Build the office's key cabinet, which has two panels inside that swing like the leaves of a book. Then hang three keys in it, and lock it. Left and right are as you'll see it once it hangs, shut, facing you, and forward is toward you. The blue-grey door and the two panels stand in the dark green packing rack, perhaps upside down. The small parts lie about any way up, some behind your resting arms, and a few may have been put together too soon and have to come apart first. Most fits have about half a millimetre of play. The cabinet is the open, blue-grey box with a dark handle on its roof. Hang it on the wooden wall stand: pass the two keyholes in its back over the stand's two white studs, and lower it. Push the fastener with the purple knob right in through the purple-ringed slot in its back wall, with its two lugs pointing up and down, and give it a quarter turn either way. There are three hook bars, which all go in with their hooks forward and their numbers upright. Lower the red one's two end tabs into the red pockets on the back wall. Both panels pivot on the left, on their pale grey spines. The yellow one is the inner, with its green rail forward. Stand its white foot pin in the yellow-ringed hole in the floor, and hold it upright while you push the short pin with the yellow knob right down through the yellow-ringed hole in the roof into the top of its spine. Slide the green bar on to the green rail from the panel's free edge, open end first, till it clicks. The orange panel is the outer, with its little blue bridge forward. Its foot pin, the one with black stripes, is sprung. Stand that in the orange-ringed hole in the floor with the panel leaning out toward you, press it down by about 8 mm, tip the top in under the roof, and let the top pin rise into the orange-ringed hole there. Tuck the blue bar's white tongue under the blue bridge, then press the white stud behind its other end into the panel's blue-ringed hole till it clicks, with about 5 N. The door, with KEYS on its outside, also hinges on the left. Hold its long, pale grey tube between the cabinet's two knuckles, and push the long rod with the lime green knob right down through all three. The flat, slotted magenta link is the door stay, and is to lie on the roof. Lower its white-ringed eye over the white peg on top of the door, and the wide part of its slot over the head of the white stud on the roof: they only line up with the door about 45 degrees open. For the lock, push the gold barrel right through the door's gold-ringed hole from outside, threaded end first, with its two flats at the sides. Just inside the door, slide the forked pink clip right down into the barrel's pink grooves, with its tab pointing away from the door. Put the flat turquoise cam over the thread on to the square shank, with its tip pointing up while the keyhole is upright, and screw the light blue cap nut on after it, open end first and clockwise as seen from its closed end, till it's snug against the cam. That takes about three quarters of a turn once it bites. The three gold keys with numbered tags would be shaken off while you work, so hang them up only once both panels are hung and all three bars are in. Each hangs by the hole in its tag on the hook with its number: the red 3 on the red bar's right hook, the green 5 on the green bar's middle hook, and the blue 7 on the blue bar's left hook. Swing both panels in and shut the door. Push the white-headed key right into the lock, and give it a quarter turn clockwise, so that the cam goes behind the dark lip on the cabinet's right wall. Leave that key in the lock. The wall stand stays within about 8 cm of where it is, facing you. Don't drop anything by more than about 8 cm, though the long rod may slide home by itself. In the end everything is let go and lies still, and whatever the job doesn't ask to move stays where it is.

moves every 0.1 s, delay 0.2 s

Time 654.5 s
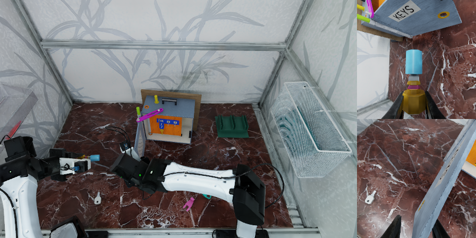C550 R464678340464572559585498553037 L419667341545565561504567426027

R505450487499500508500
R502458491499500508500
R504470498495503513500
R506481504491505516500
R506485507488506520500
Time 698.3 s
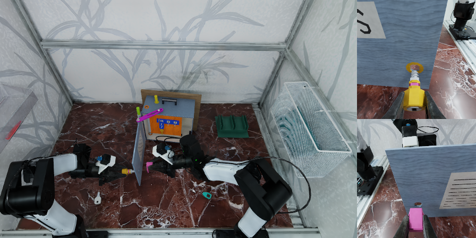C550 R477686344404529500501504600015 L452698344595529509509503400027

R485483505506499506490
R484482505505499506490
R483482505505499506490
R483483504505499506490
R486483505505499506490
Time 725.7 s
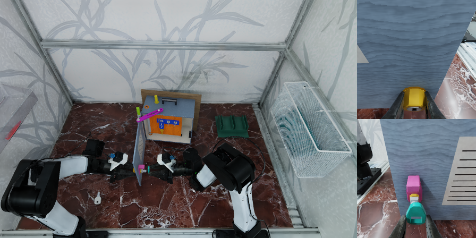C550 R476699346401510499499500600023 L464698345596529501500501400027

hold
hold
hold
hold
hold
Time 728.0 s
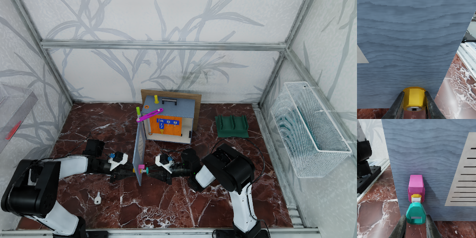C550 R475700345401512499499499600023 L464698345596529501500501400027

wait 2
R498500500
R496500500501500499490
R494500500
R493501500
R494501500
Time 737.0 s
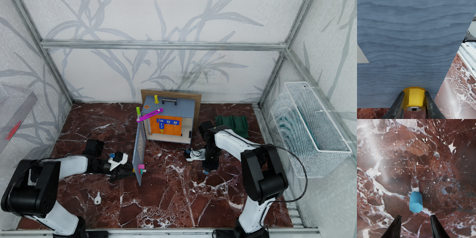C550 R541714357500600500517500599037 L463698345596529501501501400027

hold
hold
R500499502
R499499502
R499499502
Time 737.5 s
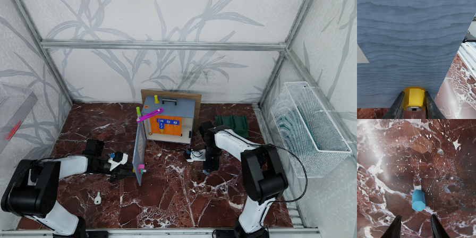C550 R542714356500600499517501599037 L463698345596529501501501400027

R499499502
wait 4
R499507501500502501500
R499514501
R499519501500503501500
R500521499
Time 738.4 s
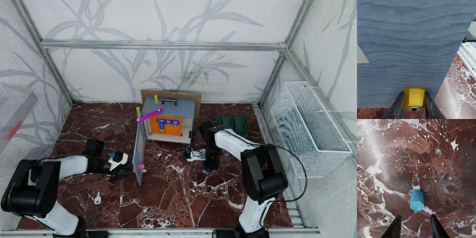C550 R542715357500600499517501599037 L463698345596529501501501400027

R500520498
R500515499
R499513499
R500513498
R500514497
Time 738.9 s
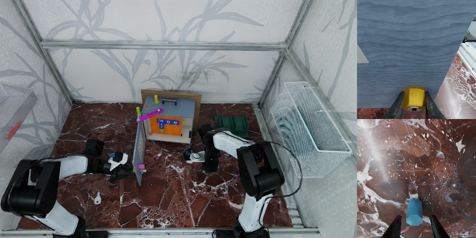C550 R542720358500600499517501598037 L463698345596529501501501400027

R500515496
R500513496
R500510496
R500507496
R500506496
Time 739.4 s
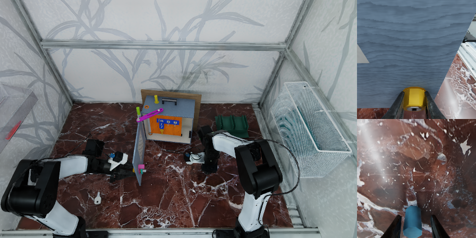C550 R542723358500600500518500598037 L463698345596529501501501400027

R500506495
R501506495
R500504495
R500502497
hold
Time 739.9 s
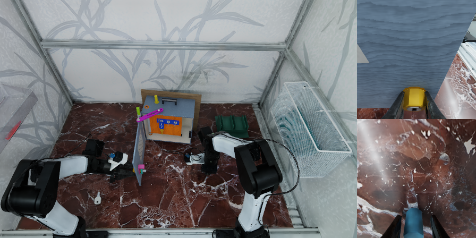C550 R542724358500600499519501598037 L463698345596529501501501400027

hold
hold
hold
R499499500500500500463
R500500500500500500463
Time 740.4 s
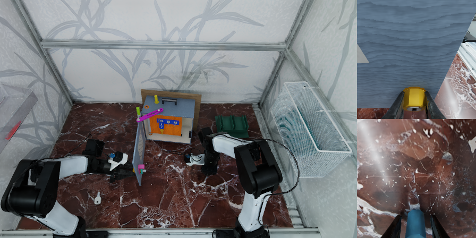C550 R542725357499600499519501598037 L463698345596529501501501400027

R500500500500500500480
R500499500501500500480
R500500500501500500480
hold
hold
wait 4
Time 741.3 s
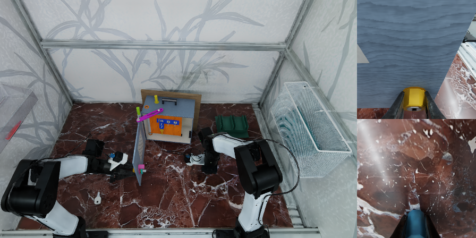C550 R542725357499600499520501598021 L463698345596529501501501400027

hold
R501489496498500499490
R502478492496500499490
R489474502501496505490
R476470516508493512490
R476475519509493512490
R471482518510490514490
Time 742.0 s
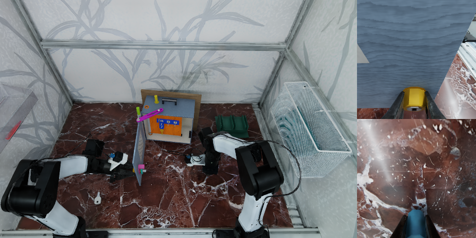C550 R541722356497600498519503598021 L463698345596529501501501400027

R466487516512487517490
R461488516514484520490
R460489514515483521490
R460489513515482521490
R459488514517481521490
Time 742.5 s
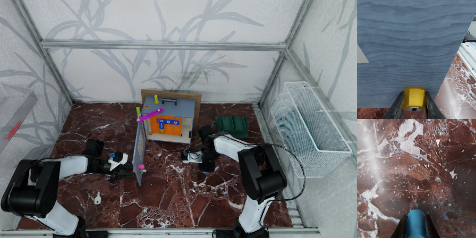C550 R532720359480598506508496600021 L463698345596529501501501400027

R460486513518480521490
R460484513519480521490
R461482513520480521490
R461480513521480520490
R462479511521480520490
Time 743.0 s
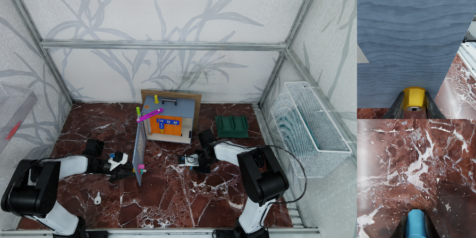C550 R522722360458590513492482598021 L463698345596529501501501400027

R463477511522480520490
R465476509523480519490
R466476508523480518490
R467475506524480518490
R468475505524480518490
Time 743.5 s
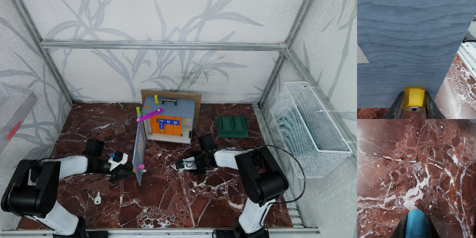C550 R513720360438577518479462590021 L463698345596529501501501400027

R470476503524480517490
R471477501524480516490
R472478499524480515490
R474480497524481515490
R475479496524481514490
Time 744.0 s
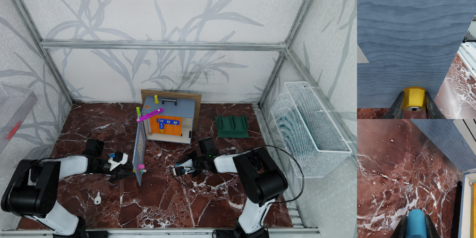C550 R505715359423560520471438573021 L463698345596529501501501400027

R477479496525482514490
R477477495526482514490
R479478494526483514490
R480477493526483513490
R481476493527483513490
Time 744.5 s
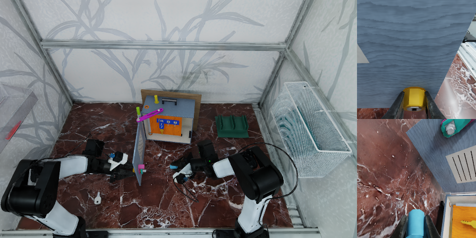C550 R499712356412544517469419550021 L463698345596529501501501400027

R481476491527484513490
R482477490527484512490
R483478488528485512490
R484477489528485512490
R485477488528486512490
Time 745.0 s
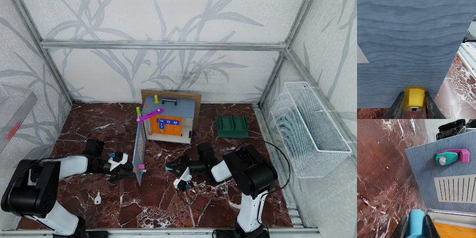C550 R494707352405529512474406522021 L463698345596529501501501400027

R485477488529487512490
R485477488529488512490
R484477488529489512490
R480479492528492512490
R476481495527494512490
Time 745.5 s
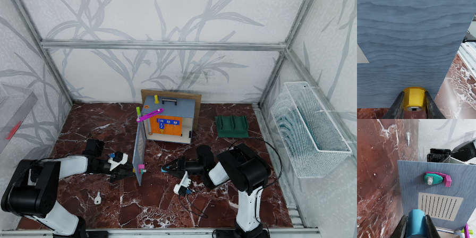C550 R490702348401516504484402492021 L463698345596529501501501400027

R480485498521497510490
R481486503517499508490
R482487507515501508490
R482490508513501507490
R483494507511501505490
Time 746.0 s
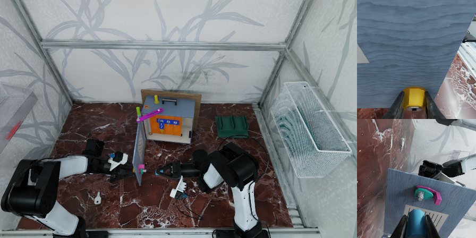C550 R484700344400508499493404473021 L463698345596529501501501400027

R485493506509501505490
R486492506509501505490
R486494506508501505490
R486495506508502504490
R488494507507502504490
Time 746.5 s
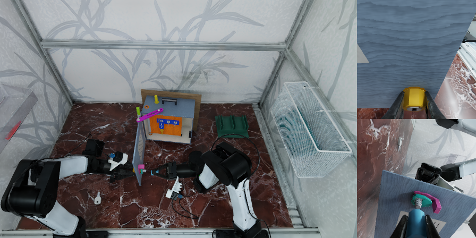C550 R480700343400505497496405469021 L463698345596529501501501400027

R491493507507502504490
R493493508506502504490
R494494507506502503490
R494494507505502503490
R494494507505502503490
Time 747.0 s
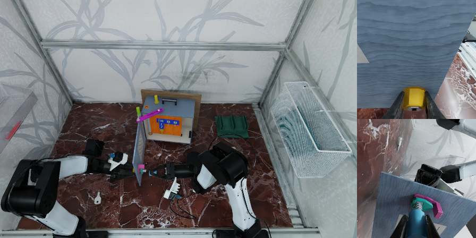C550 R478701343400504497497406467021 L463698345596529501501501400027

R495495506504502503490
R497497503503501502490
R499498502
hold
hold
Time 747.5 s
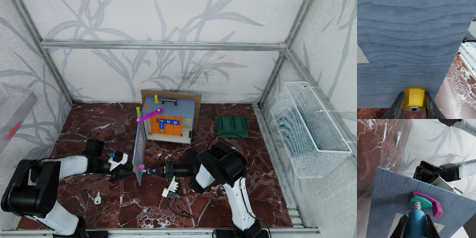C550 R477699345400502499499407463021 L463698345596529501501501400027

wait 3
R498501500
R497500500
R495500500
R495501500
R496502500
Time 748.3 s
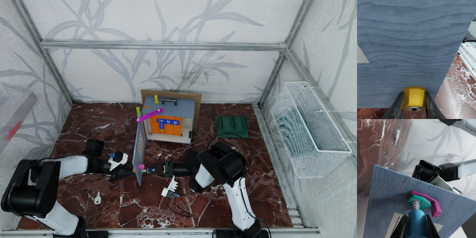C550 R476698345400501499500408462021 L463698345596529501501501400027

R498503500
R499504500
R500503500
R499503500
R499503500
R500503500
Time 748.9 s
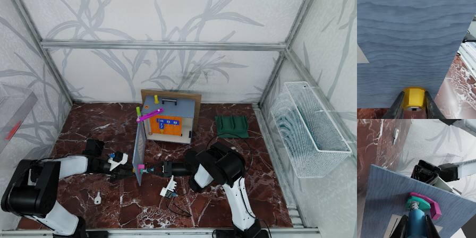C550 R475698345400501499500408462021 L463698345596529501501501400027

hold
hold
hold
hold
hold
